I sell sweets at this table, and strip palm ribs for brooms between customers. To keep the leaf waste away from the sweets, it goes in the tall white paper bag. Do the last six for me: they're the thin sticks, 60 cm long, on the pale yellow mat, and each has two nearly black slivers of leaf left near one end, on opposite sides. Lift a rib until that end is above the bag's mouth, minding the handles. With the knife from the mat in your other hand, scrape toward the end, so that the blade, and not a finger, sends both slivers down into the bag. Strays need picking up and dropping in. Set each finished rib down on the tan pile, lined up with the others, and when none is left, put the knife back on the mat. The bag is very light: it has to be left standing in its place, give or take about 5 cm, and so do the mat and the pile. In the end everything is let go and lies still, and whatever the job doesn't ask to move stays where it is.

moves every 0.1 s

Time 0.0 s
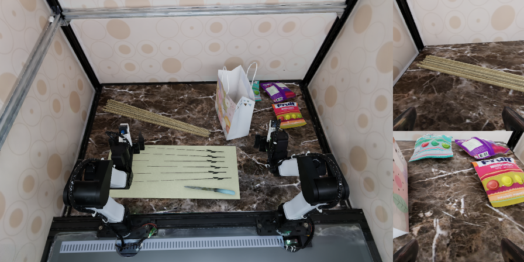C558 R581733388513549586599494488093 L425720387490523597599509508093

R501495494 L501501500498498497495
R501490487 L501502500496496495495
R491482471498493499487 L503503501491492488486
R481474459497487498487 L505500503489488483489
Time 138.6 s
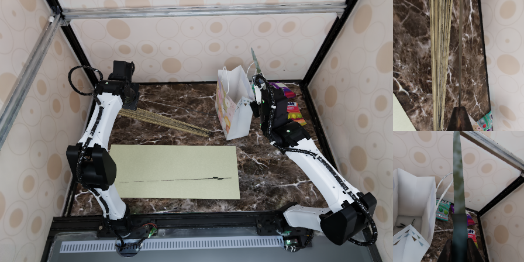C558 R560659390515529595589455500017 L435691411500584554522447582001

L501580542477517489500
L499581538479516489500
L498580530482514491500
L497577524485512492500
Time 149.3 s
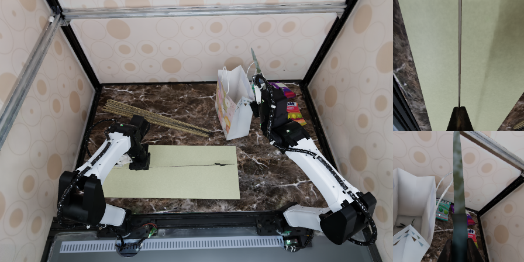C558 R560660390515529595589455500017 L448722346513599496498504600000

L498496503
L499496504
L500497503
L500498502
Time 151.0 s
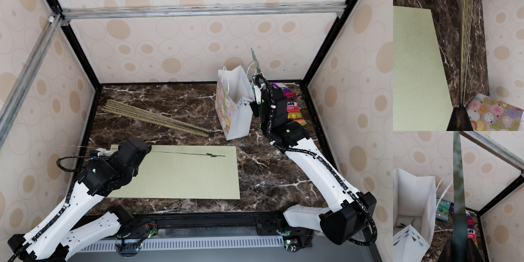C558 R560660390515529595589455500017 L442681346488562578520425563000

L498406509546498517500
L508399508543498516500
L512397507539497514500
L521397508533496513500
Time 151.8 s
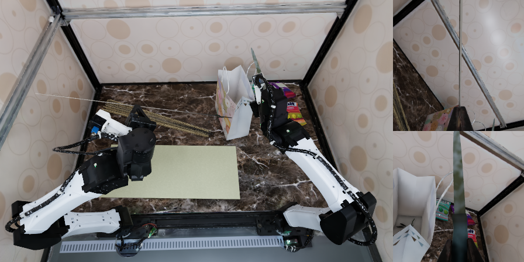C558 R560660390515529595589455500017 L459627352484504599550414512000

L535415516514498509500
L538424519514499511500
L541432522514500514500
L540439523515500514500
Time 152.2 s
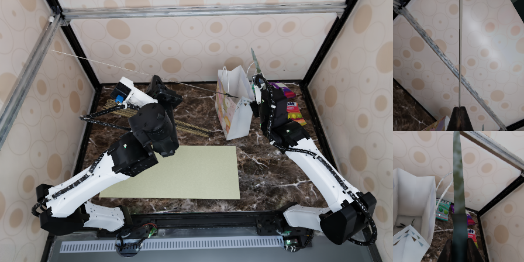C558 R560660390515529595589455500017 L474608360482493598564423506000

L543445524515501516500
L548458524515502517500
L551467524515503519500
R497501500 L549477522515503518500
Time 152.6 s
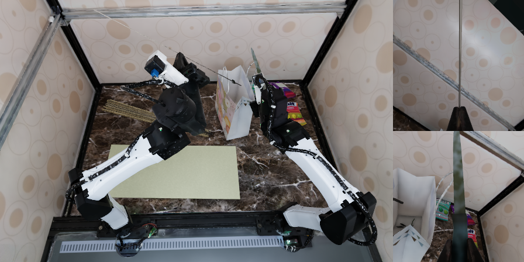C558 R560660390515529595589455500017 L489601369484483597577436501000

R494503500 L546483520514503517500
R488506500 L540487515513503514500
R483509501 L535489512512504511500
R479513501 L527490508511504508500
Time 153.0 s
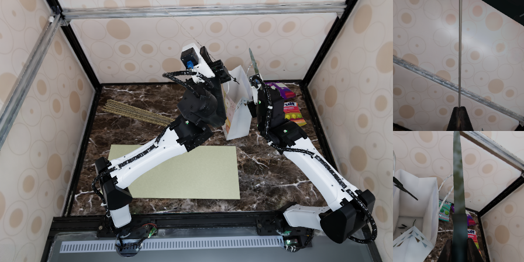C558 R558660390515528595589455499017 L504603377489475596588453498000

R479514501 L522491506510504506500
R484513500 L516491503509504502500
R488513500 L512490501508504500500
R494512500 L506488498507503498500
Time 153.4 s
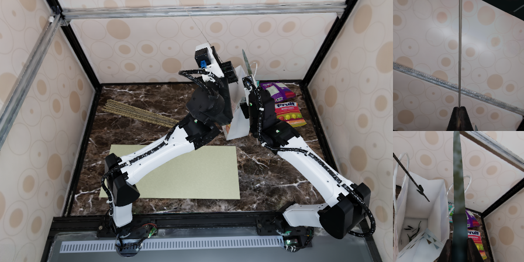C558 R552661390515528595589455499017 L511606381493472596592462496000

R497511499 L502486496507503497500
R497511499 L500485495507503496500
R497512499 L500486495507504495500
R497512499 L501487496506504496500
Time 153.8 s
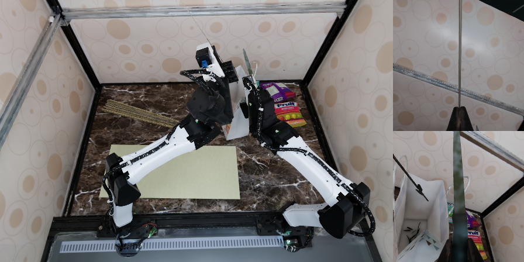C558 R552661390516527595590456498017 L511605380493470595592462495000

R497512499 L501487496506504496500
R497510499 L501489496505503496500
R498507500 L500491497504502497500
R499503500 L500495498503501498500
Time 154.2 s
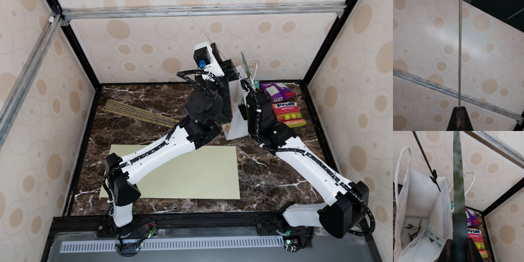C558 R552664390515529595589455499017 L511602380494466594591459491000

hold
hold
L502503501
L502504502
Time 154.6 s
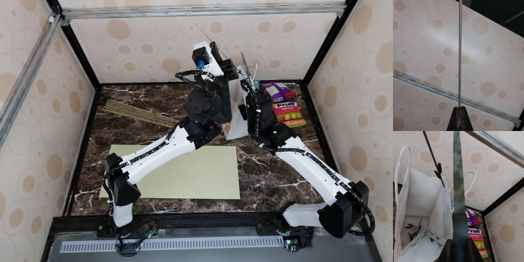C558 R552664390515529595589455499017 L511601379494465593590458490000

L502504502
L501504501
L501503501
L501503501
L501503501
L501503501
L501503501
L501503501
L500502501
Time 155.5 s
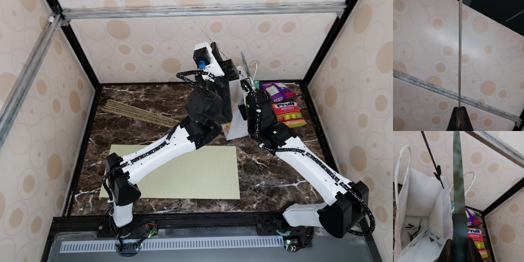C558 R552664390515529595589455499017 L511602379494465594591459490000

hold
hold
hold
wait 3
R491505500 L506510506
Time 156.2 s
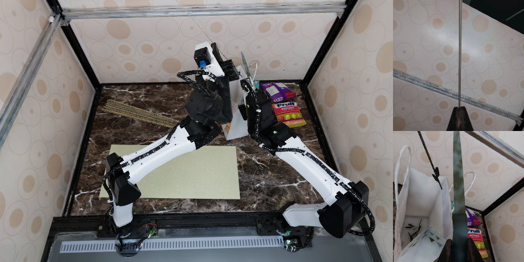C558 R551664390515529595589455499017 L511603380494466594591460491001

R481509500 L512520512
R477512501 L512520512
R480512503 L510515509
R493510505502502501490 L505504502501501497500
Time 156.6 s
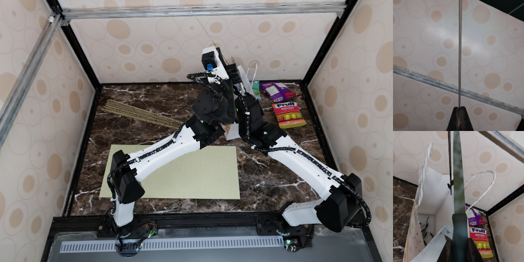C558 R544669390514530594588453502017 L515610384495468594593463493001

R501508506503503501490 L499495498502502495500
R505510507502502501490 L498493497502502495500
R506512509 L498492496502502495500
R505513510 L497489495502502495500
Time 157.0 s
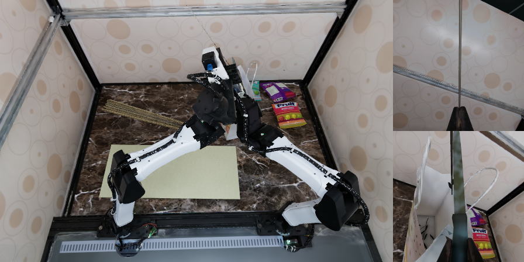C558 R545672391516529594589454499017 L515610384495468594592463493001

R505514510 L496487493502501496500
R502509508 L494482491502501496500
R500506507 L492478488502501496500
R498504506501497501490 L488472485502501496500
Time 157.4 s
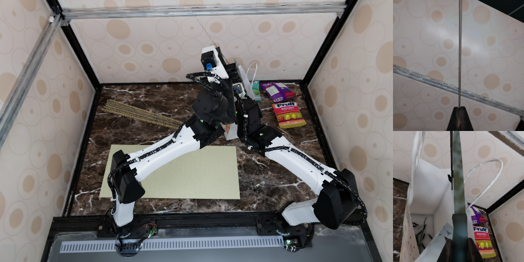C558 R547675393518529594589454497017 L514609384494468594592462492001

R498504505 L486468482502501496500
R498505504 L480461478502500496500
R499505504 L476455473502500496500
R499505504 L471450470502500496500
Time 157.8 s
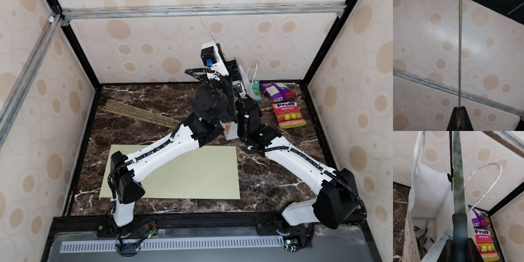C558 R546674394516527595590457497017 L514605382495468595593464492001

R501508503498498497490 L466445466502500495500
R504512502497499496490 L461440462503500493500
R503512502497499496490 L459442464502500493500
R502510502497498497490 L466454471501499495500
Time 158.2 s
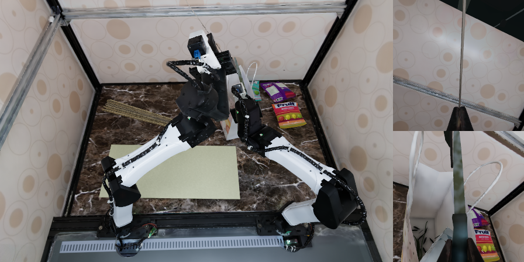C558 R546675394516527595590456497017 L507590374495466594591461491001

R501507502498498497490 L475466476
R498507502498498498490 L486477483
R496507501498498498490 L494486489
R493502499498498498490 L500494495
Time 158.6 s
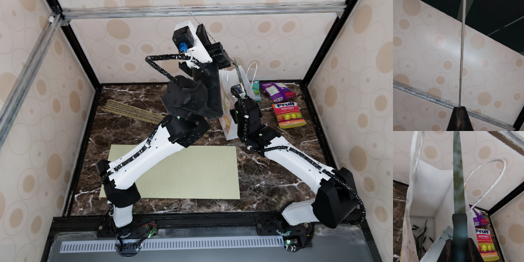C558 R546676395516528595590456497017 L502582369494464593590457490001

R492497497 L509505501498499502500
R490489493 L518519508497499504500
R489481490 L520525512498499503500
R491476490 L521533517
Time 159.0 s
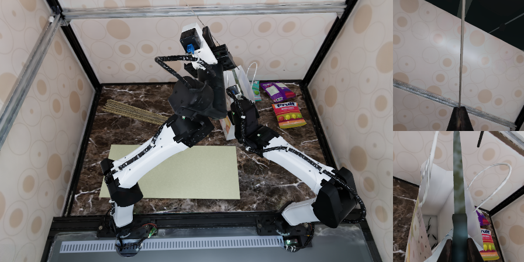C558 R543674392515529595589454500017 L506586371495466594591460491001

R494477490 L521536520
R500484493 L518537521
R503489495 L515536521501500497500
R505490496 L506528515502501496500
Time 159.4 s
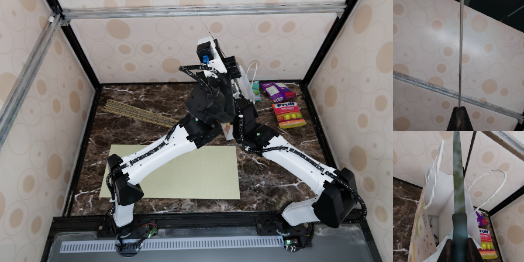C558 R541672391515529594588453500017 L512600379494468595593463493000

R506488497 L499520510502502495500
R507488498 L492508504503502495500
R509488500502501502490 L486496498503502494500
R510491503503501502490 L482485492503501494500
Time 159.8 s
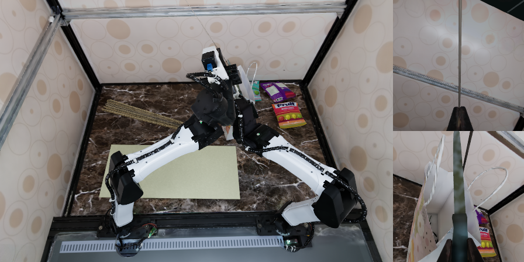C558 R541672390516531594588452501017 L515609382496468595593464492000

R511496505503500502490 L481481490503500494500
R513500507503500502490 L482479490503500495500
R513505508 L483481490502499496500
R510503507503499502490 L483480489502499497500
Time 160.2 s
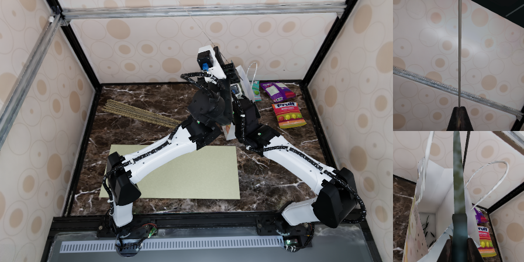C558 R545675393517531594588453499017 L513607381496467594592461490000

R507501507503499502490 L481477487501499497500
R505498505503498501490 L478472484501498498500
R505497505503499501490 L476468482
R505497504 L475465480501498498500
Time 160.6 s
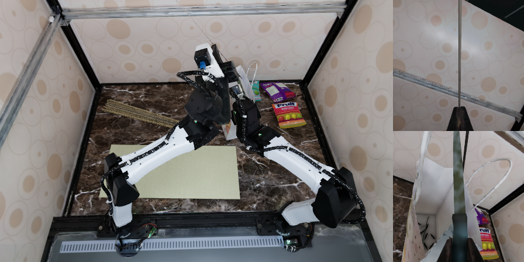C558 R545676394515529594589454500017 L511604380496467594591461490000

R505497503 L474465480501498498500
R506500502 L475468481501497498500
R507503501 L476469481501497498500
R504504499 L484468482501497497500
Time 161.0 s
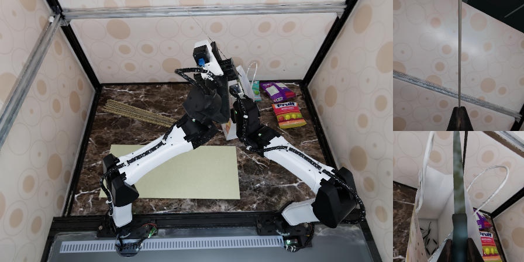C558 R544674395513527596590457500017 L511601379497467594592462489000

R501505498498501497490 L491467484501497497500
R496495491497502497490 L493471486501497496500
R490483485497501497490 L502490494
R490481487 L509507501497498504500
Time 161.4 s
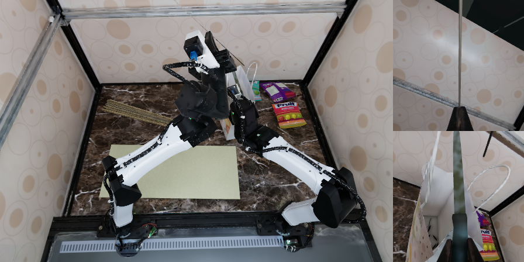C558 R542673392514528595589454500017 L508591375494464593589457489000

R497483493 L509509502496498504500
R505494497 L504504499497499503500
R505497498 L500500497
R504495499 L499498496
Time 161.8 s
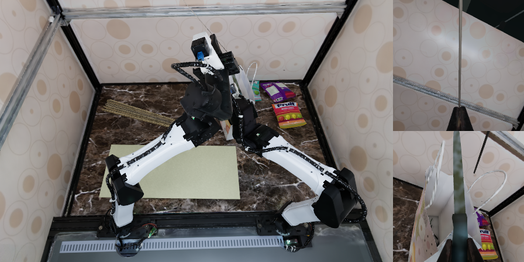C558 R541672391515529595589454500017 L510594377495465594591460490000

R504494499 L498497496
R503493500 L498497496
R502493500 L498498497
R501495499
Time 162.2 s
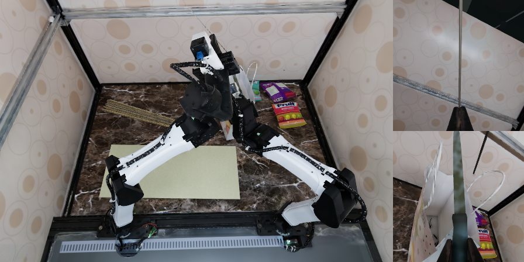C558 R541671391515529594589454500017 L509593376494466594591459491000

R501497499
R501498499
R501498499
R500498499
R500498499
R501498499
hold
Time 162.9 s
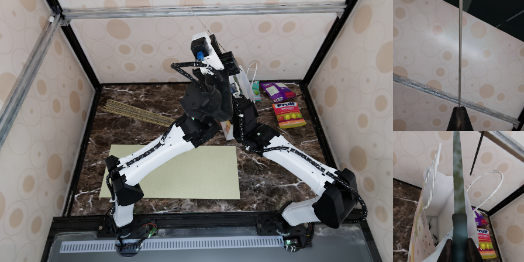C558 R541670391515529595589454500017 L509593376494466594591460491000

hold
hold
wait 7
L496495497499500499500
L493490494498500499500
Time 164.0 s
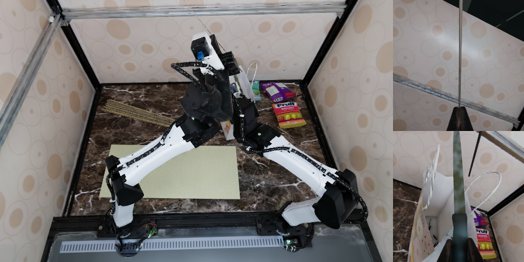C558 R541670390515528595589454499017 L509593375494467594591460491000

L476486489496502487500
L459486486494504474500
L447497488492504466500
L438505490491503460500
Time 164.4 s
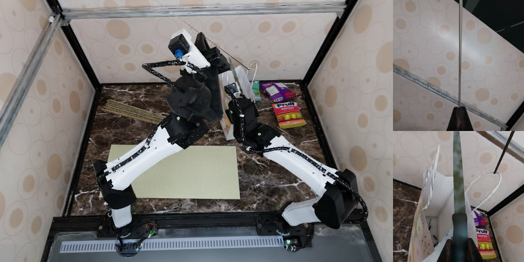C558 R541670390515528595589454499017 L499589371492472596580441490000

L437519494491501460500
L442532499490499462500
R505502492500499502490 L443545503490495468500
R510504484500498503490 L442551503490492471500
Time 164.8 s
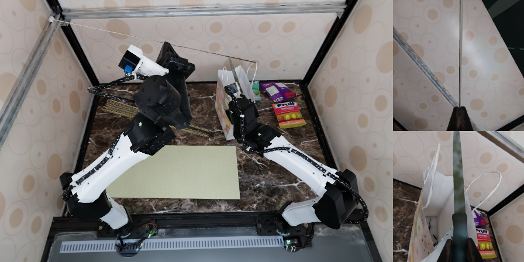C558 R542670389515529595589454500017 L479594368483484597555416496000

R520511462499493507490 L440556503490490477500
R527515445498489511490 L437556501491488481500
R520529433493480511490 L439560501490488487500
R508541430489473510490 L442562501489488490500
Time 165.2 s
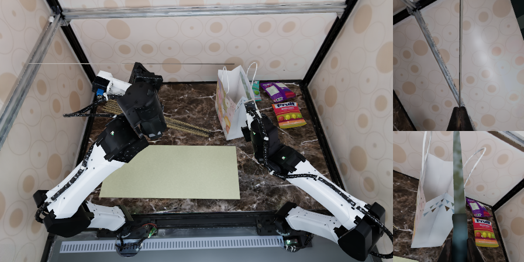C558 R551673374506529595592461506017 L460607368472495596540409507000

R484558439482465504490 L450568505486491491500
R468570448476459498490 L458573509484495492500
R455575456473456494490 L470583518479500490500
R450579458472454492490 L479590525475503487500
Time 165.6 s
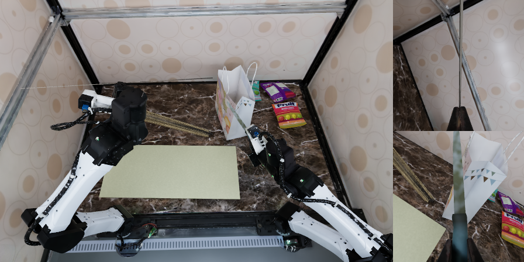C558 R546690356470545584584470546017 L442629371464514592531409526000

R447577458472453492490 L489593534471506485500
R446572459473453492490 L496595539468509484500
R445569461473454493490 L501594545466511484500
R445568460474454494490 L502592547465512484500
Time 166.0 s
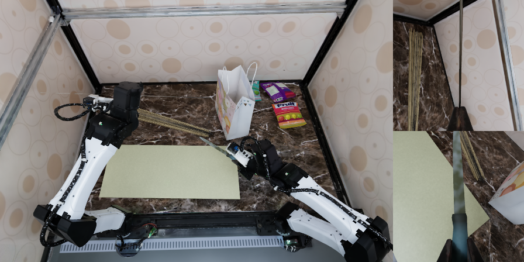C558 R533713346449570550555481581017 L437656383471547583521418554000

R450565462477458496490 L502587548465513484500
R454561464481461499490 L502580548467514484500
R465549472488470503490 L503570550470516485500
R475542479493478505490 L504567549472517486500
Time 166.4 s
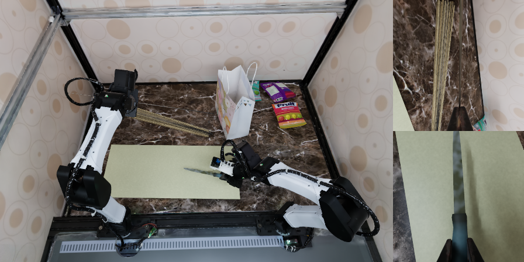C558 R523732339445581518529498596017 L435680398486575564517438576000

R484529485497485506490 L504568549475518487500
R487519489499489505490 L504570547476519487500
R489509492499492505490 L502572543479518488500
R492505492499493504490 L500573541482517488500
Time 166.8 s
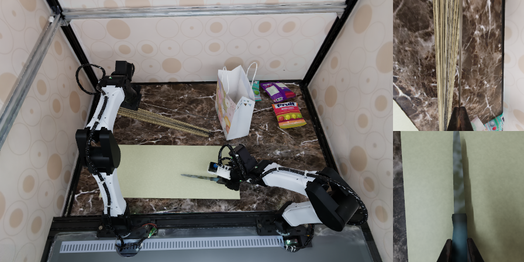C558 R520740337442580513521499598017 L435703416506590544523456587000

R495505490497494503490 L498572531486515489500
R497506488496494502490 L497569526488512490500
R498506488496494501490 L496561516492509492500
R499507488496495501490 L496554513495506494500
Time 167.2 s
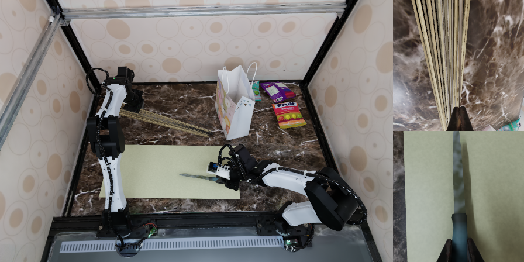C558 R519740337440579513519499598017 L434728426521593529531466589000

R499506489496496500490 L496546505497503496500
R500504492497497500490 L496542502498501498500
R499501496 L495537497497500499500
R500501497 L494533495496499500500
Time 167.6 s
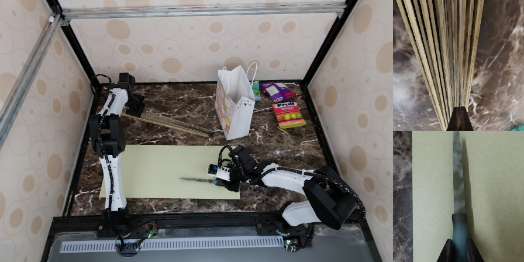C558 R519741335439579509516501599017 L435737427524593527532466588000

L494525496496499500500
L494520497497499500500
L494517496497499500500
L494517496496498500500
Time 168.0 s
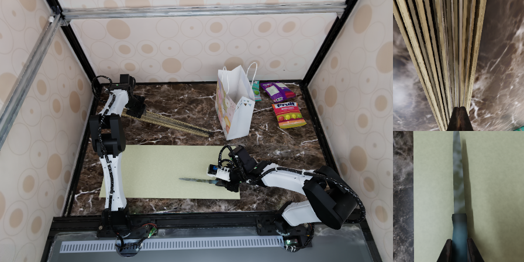C558 R519741335439579508515501599017 L435738428524593528533465588000

L494517494496498500500
L494516494496498500500
L494515494496498500500
L495510497497499500500
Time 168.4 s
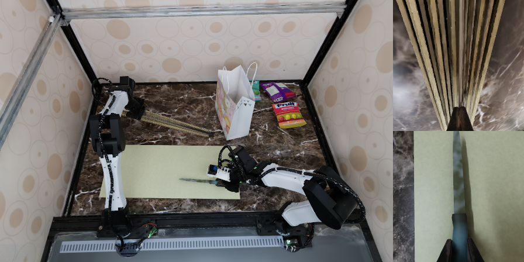C558 R519741335439579508515502599017 L434742426524594526532467589000

L497505499
L498501499
L498499500
L499498500
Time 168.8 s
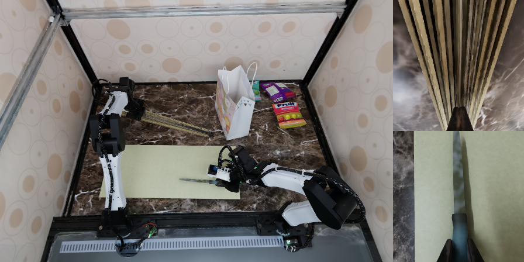C558 R519741334439579508515502599017 L434743426525594525532468589000

L499498500
L499498500
L500498500
L500498501
